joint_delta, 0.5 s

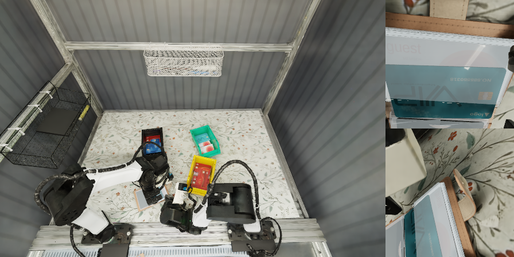R joints 84 112 35 36 44 78, 148 66 22, 74 48 -47, 7 -75 -65, 0. L joints -45 91 49 -52 0 15, 163 141 34, -4 6 -100, -87 -49 1, 95. Camera -131 -49 871, 64 -2 -77, -2 -100 0

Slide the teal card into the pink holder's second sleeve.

R499496501481493499500 L501491547453507314501
